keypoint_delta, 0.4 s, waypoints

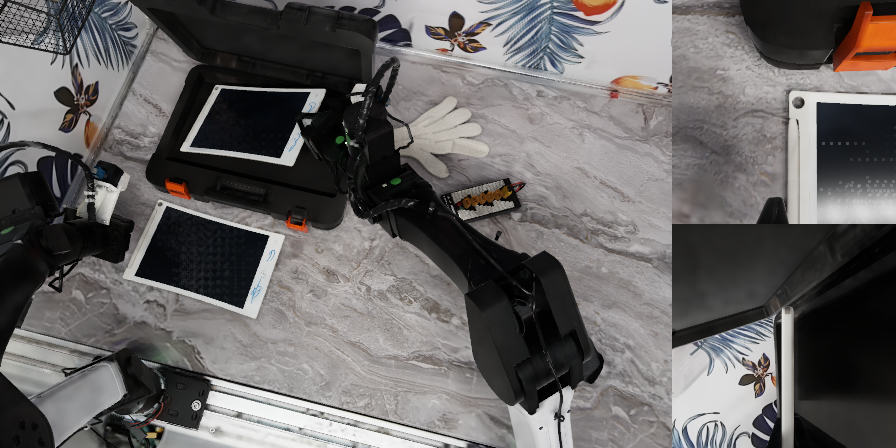R -56 626 405, -63 33 70, 34 93 -14, 5. L -363 706 244, 16 87 47, 96 -2 -29, 0. Camera 752, 0 94 33, 100 0 0

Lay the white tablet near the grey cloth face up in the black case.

R499508505496502496493494498 L497508505497498505498497506
